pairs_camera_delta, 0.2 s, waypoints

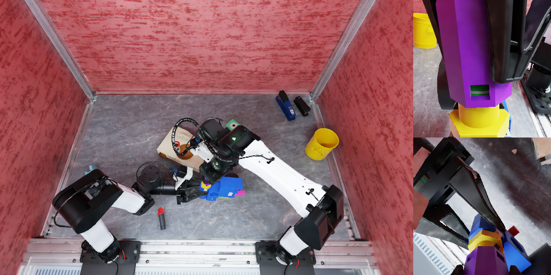R 7 129 761, -32 54 78, 69 -43 58, 31. L -11 176 813, 100 4 5, 0 74 -68, 36. Camera 924, -1 -52 -85

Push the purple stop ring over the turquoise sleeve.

R: position x=+0 y=+1 z=+2 rotation rx=+1.6 ry=-0.1 rz=+1.2 grip=-31 | L: position x=+0 y=+0 z=+0 rotation rx=-0.4 ry=+0.2 rz=+0.1 grip=-36
